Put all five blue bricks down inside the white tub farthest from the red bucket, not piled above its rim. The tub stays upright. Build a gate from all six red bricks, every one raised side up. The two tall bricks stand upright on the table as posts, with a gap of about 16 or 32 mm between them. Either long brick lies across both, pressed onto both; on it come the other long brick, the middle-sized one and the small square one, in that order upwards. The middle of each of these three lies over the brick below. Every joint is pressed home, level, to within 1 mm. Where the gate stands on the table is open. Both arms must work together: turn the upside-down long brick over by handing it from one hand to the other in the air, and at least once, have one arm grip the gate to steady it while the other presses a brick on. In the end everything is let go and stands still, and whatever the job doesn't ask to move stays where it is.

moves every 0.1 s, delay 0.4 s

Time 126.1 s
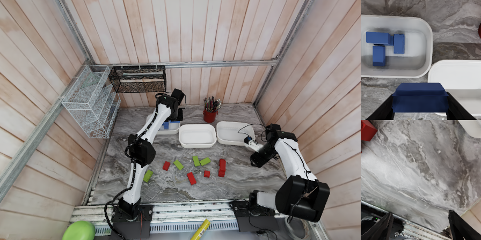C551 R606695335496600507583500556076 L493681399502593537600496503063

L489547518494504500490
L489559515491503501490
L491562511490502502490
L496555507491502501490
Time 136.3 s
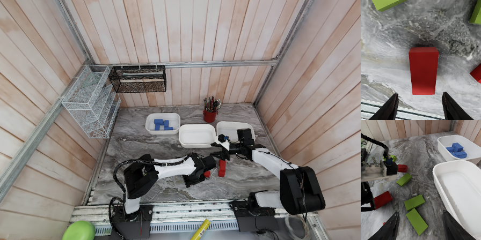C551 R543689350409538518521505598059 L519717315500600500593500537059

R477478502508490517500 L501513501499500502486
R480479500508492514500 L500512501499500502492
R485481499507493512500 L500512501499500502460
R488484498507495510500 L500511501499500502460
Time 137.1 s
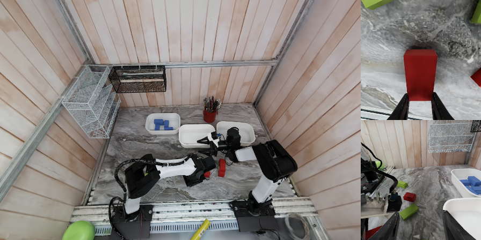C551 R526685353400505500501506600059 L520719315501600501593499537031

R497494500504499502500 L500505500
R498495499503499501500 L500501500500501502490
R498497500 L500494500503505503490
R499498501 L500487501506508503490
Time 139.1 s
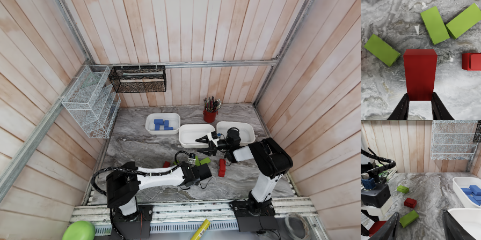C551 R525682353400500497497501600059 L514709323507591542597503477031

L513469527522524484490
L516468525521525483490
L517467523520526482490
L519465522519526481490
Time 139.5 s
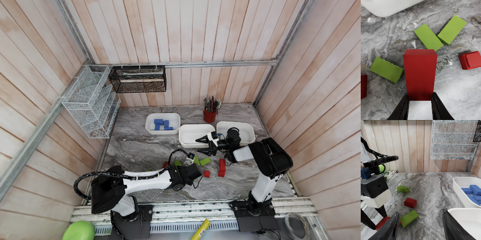C551 R525682353400501497497502600059 L512707327522583552590503457031

L519463520519527479490
L520462519519528478490
L520461517519528477490
L520458516520529476490
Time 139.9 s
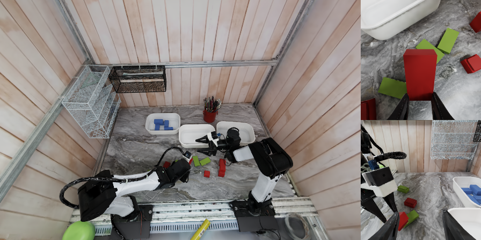C551 R525683353400501497497502600059 L510707333537574556582503442031

L520457515520529475490
L519460513519529476490
L518461511518529476490
L517460509518530476490
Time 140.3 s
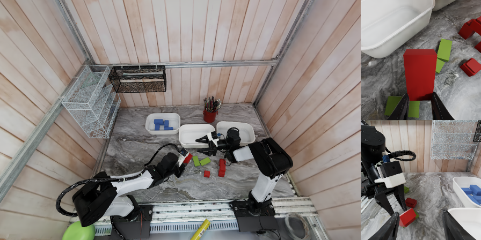C551 R525683353400501497497502600059 L509705340559562552568498426031

L515458508518529475490
L515456508518529475490
L516453509519528474490
L516451509519526476490
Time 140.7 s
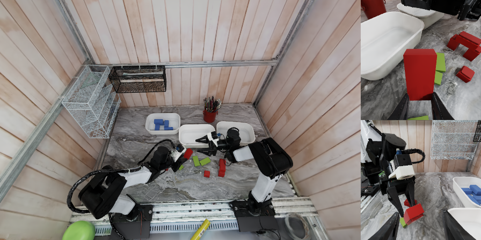C551 R525683353400501497497502600059 L510703346577547543552493415031

L513454506519522479490
L512458503517520481490
L510462502514518482490
L509467503512516484490
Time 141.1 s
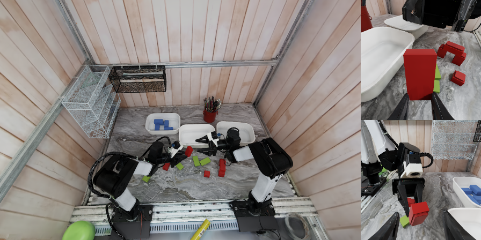C551 R525683353400501497497502600059 L511701350591530527532487406031

L508469501511514485490
L507470500512513487490
L504473499511510489490
L502475499510507492490
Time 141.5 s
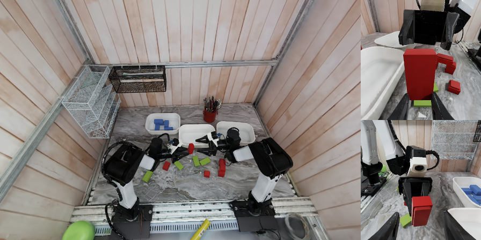C551 R525683353400501497497502600059 L514697352597516515517490402031

L500478499510505494490
L500480501509503495490
L500482501509503496490
L500483502508502496490
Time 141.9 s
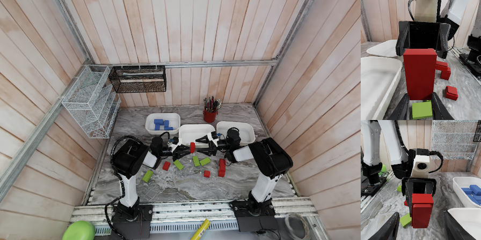C551 R525683353400501497497502600059 L517694352600506505506491401031

L499485502507502497490
L499489501505501498490
L500493500503501499490
L500495499
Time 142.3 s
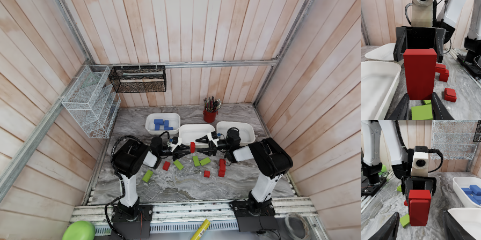C551 R525683353400501497497502600059 L517692352600503503504493400031

L500496500
L500497500
L500497500
L500497500
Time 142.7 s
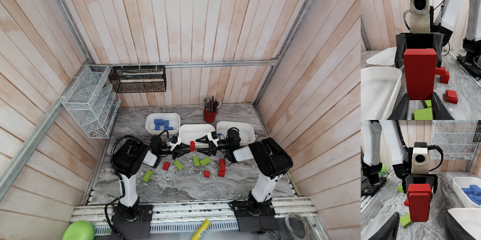C551 R525682353400501497497502600059 L517690352600501502502497400031

hold
hold
hold
L500502501
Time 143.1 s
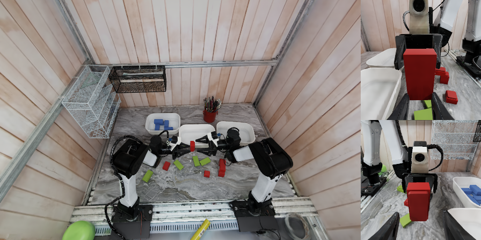C551 R525682353400501497497502600059 L517689352600501502502498400031

L500502501
L500502501
L500502501
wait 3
R497499499
R493498498501500500500
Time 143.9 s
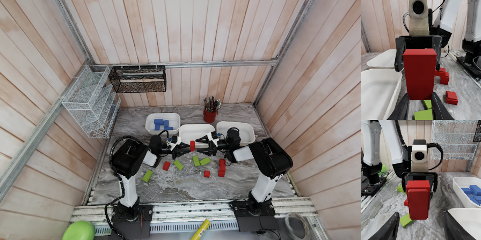C551 R525682353400501497497502600059 L517689352600501502502498400031

R490497498
R487498498501500501500
R488499500
R489500501
R490502502
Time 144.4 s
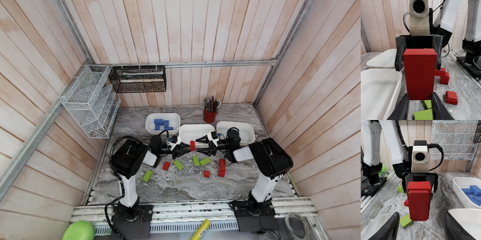C551 R524682352400500497497501600059 L517689352600501502502498400031

R490503502
R491504502
R492505503
R494506503497502499491
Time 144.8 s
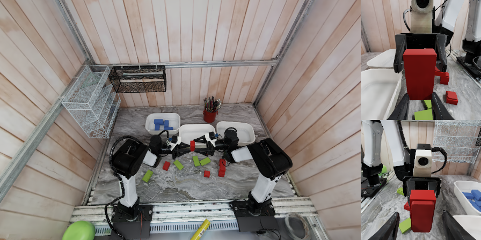C551 R521680352400500496496498600059 L517689352600501502502498400031

R496507502497501499491
R497509502497501499495
R497508501497501499500
R497508501497501499500
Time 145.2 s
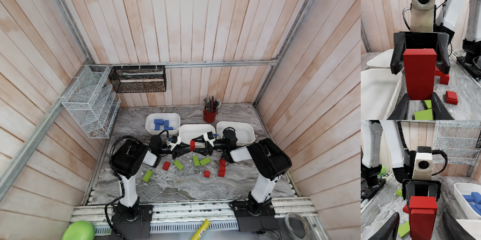C551 R519679352400499497497497600057 L517689352600501502502498400031

R498508501497500499500
R499507501497500499489
R500504500498500499489
R500500500499500500494
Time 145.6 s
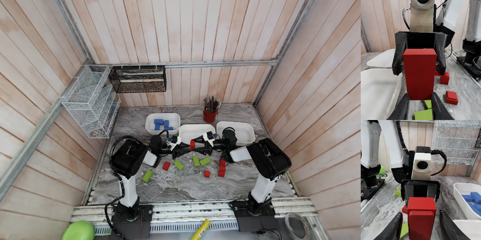C551 R518680352400499497498497600051 L517689352600501502502498400031

hold
hold
hold
R500499500500500500460
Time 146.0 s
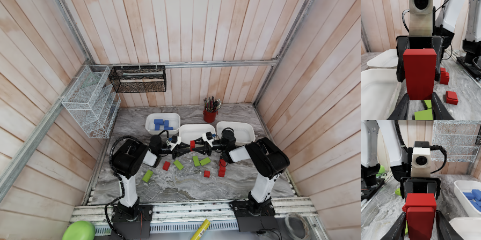C551 R518682352400500498498499600040 L517689352600501502502498400031

R500499500500500500460
R500499499501500500470
R500499499501500500470
R500499500501500500470
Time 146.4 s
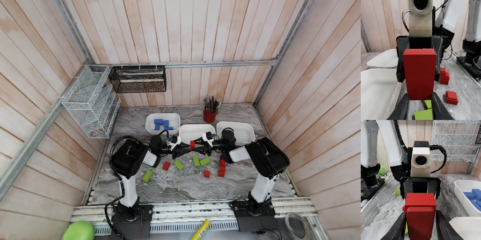C551 R518682352400500498498500600040 L517689352600501502502498400031

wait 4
L500500500500500500522
L500500500500500500522
L500500500500500500520
hold
hold
hold
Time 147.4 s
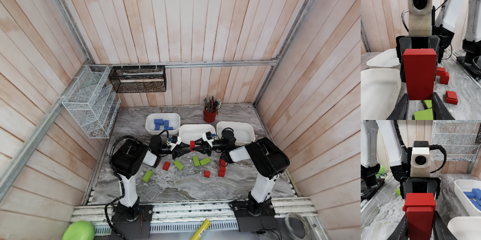C551 R518682352400500498498500600031 L517689352600501502502498400041

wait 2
L495499499
L490499499
R504499500500501499490 L479499499500497501500
R507498500500503498490 L471498496500496502500
R514499500499507494490 L462497494500492505500
R519503500498511490490 L459494495501489507500
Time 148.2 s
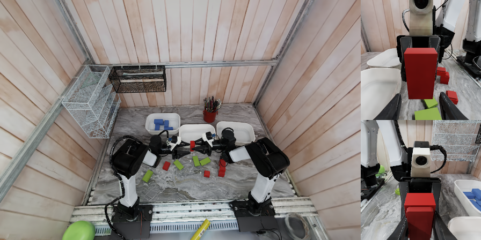C551 R518682352400500498498500600031 L516689352600501502502498400051

R523510500495516486490 L457495497500485509500
R524519501492520482490 L457501499497482511500
R518526501491515485490 L471509497495487509500
R519530501489516484490 L471513499493486510500
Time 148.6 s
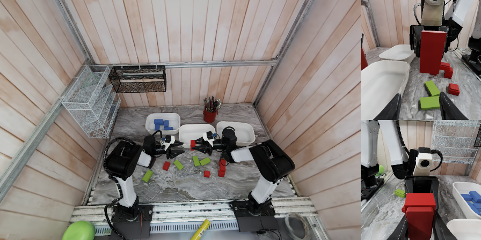C551 R519678352400502500500496600031 L506689355599504511512498401051

R521533501487518482490 L467515501491484511500
R518528499489515485490 L472512499493486509500
R520524498490516485490 L469509500493485509500
R521528498488518484490 L467513499491484509500
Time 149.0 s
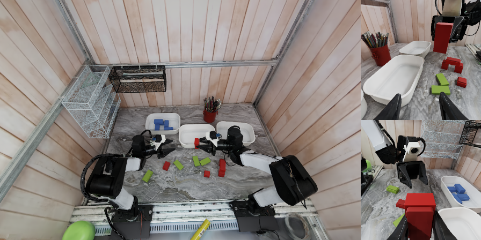C551 R524674352402512516515493599031 L493685356595511528528502404051

R517526497489514487490 L472513498492487507500
R518525495489515486490 L469511499492485508500
R519527495487517485490 L467511500491484509500
R516524496489514487490 L473509500492486507500
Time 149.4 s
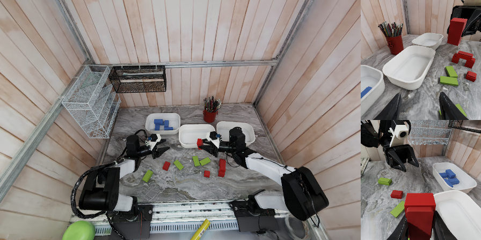C551 R529677352408525530530496595031 L483686358588520542543501410051

R518520496489516487490 L470506502493485507500
R520520498487518487490 L467504504493484508500
R516514498489515490490 L472500504495487506500
R517510499489517490490 L469497506495485507500
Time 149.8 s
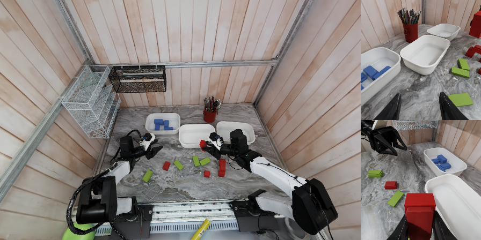C551 R534680351417538541543496590031 L473688360578530555558499419051

R519511499488519489490 L466498506493483507500
R515510499490515491490 L473499504494486506500
R518510499489517491490 L469499505494485506500
R521512498487520490490 L466500505492483506500
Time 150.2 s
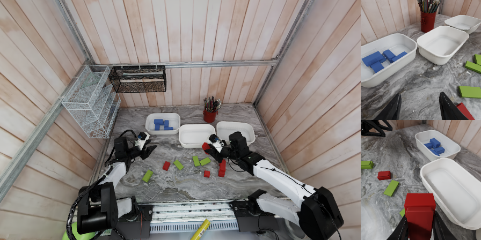C551 R538683349429551548554497584031 L463689362566539564570498429051

R522511496485522489490 L458500507491480506500
R524510495484524489490 L457500508491480506500
R526513495483525489490 L462504506491481505500
R527516494482526489490 L467508504490482504500
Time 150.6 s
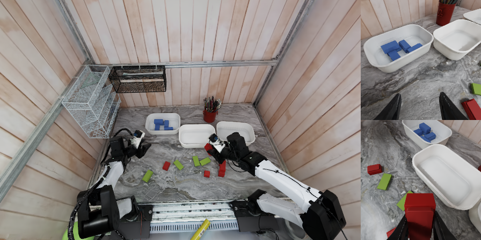C551 R542685348441562553565497576031 L453690364553547571581498441051

R527519493480526489490 L473511503490484502500
R527518492480525490490 L476511503492486501500
R526517491481525491490 L483509502494489501500
R525517490481525492490 L489508501496491500500
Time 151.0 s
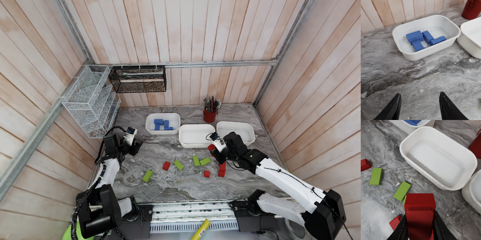C551 R547685347458573554578499563031 L440690367535555576591500458051

R524518489480525492490 L494503501498494500500
R524517488480525493490 L498500501499496500500
R524517488480525494490
R524517488480525495490 L501498501
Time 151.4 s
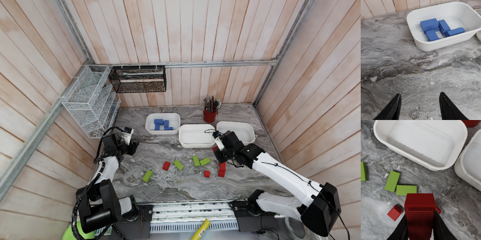C551 R553688345476585548590500544031 L434694367524562574595500469051

R523518488479525496490 L501498501
R522519488479524497490 L502497501
R518520486479524498490 L502497500
R514520485479523499490 L501497500
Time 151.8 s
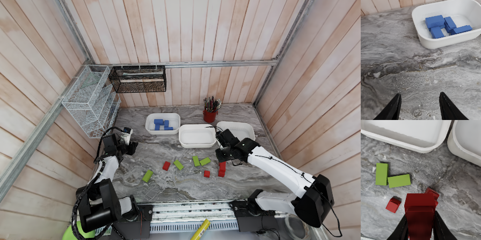C551 R558691343490593536597501526031 L432695367521564574596500473051

R509521486480522500490 L501497500
R506520487481520501490 L501497500
R504516489485516501490 L501498500
R502513490488513501490 L501498500
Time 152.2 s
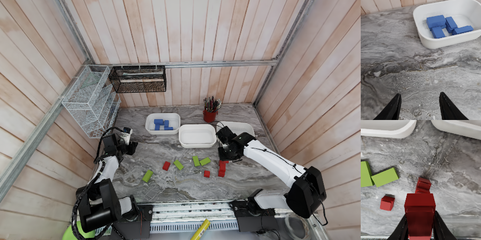C551 R564696341499598521600500504031 L432695367520564574597499474051

R501512492490510501490 L501498500
R501512493491509500490 L501498500
R501513493492507500490
R501514493494506499490
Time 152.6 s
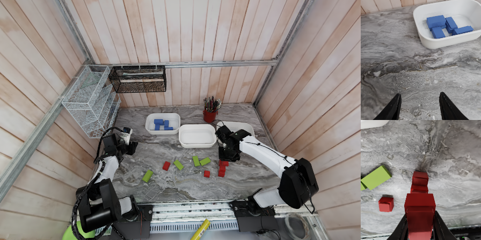C551 R565700339500600508599501489031 L432695367520564574597499474051

R501512494495505499490
R502513493494504499490
R504515492494504498490
R504515491493504498490
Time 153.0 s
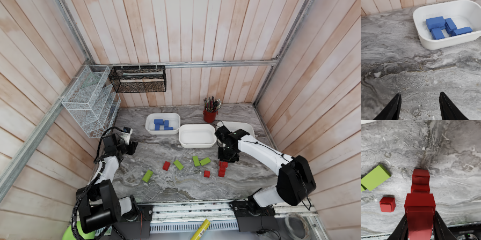C551 R564702339499600504599501484031 L432695367520564574597500474051

R504514490493503498490
R505513491493503498490
R505512491493503498490
R505512490493503498490
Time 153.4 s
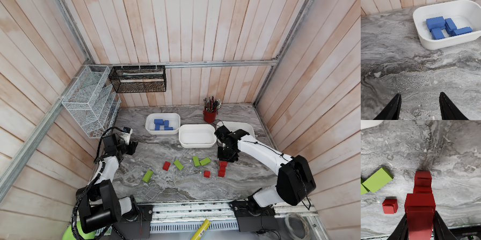C551 R563702340498600505598503482031 L432695367520564574597500474051

R505512490493503498490
R504510491494502498490
R503506494496502499490
R503502496
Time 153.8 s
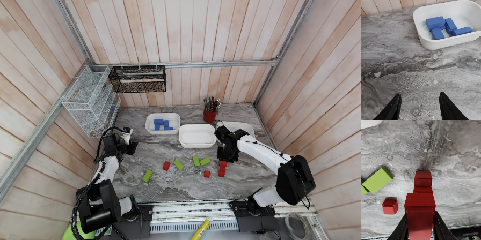C551 R563703339498600504598503482031 L432695367520564574597500474051

R503500497
R502500498
hold
hold
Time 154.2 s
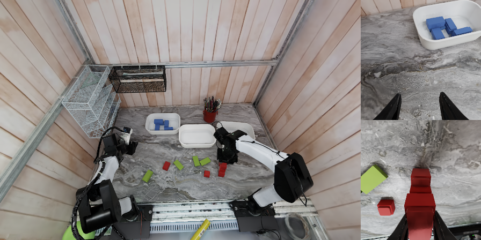C551 R564706338499600500598501480031 L432695367520564574597500474051

hold
hold
R499500499
R498500497
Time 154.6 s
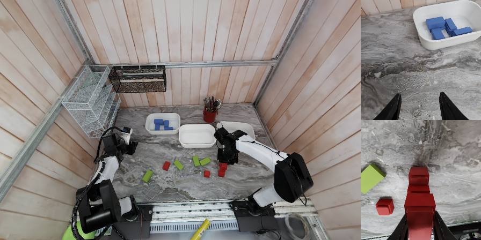C551 R564706337500600499598500479031 L432695367520564575597500474051

R497500497
R497500498
R497500499
R497501499
R497501500
R497501500
R496501501
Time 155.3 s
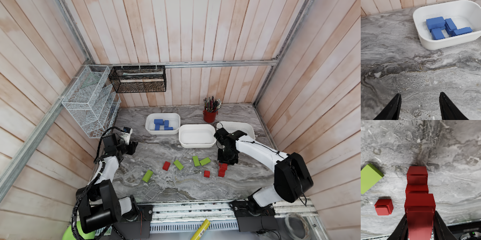C551 R565706336500600498598499478031 L432695367520564575597500474051

R496501501
R496500502
R496500503
R496501503
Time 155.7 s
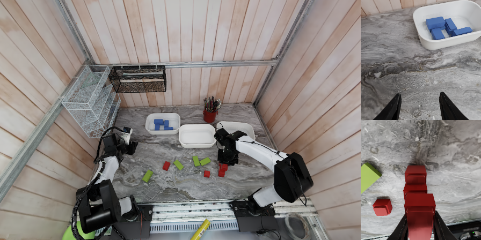C551 R565707336501600497597499478031 L432695367520564575597500474051

R496501503
R496501502
R497502501
R498505501
R499508500
R500508499
